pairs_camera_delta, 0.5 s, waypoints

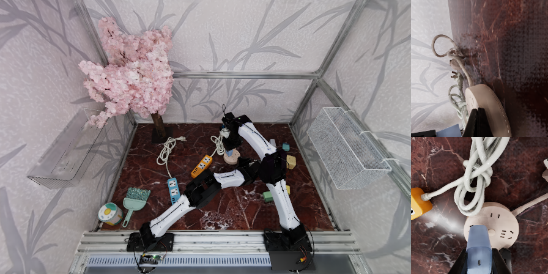R 140 67 975, -7 55 83, 88 -36 32, 26. L 209 129 1004, -6 -43 90, 2 90 43, 0. Camera 890, 0 -64 -77

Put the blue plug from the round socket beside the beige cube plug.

R: position x=+1 y=-24 z=-29 rotation rx=+3.6 ry=-1.1 rz=+0.9 grip=-26 | L: position x=-10 y=+24 z=+16 rotation rx=-2.2 ry=-1.3 rz=+1.8
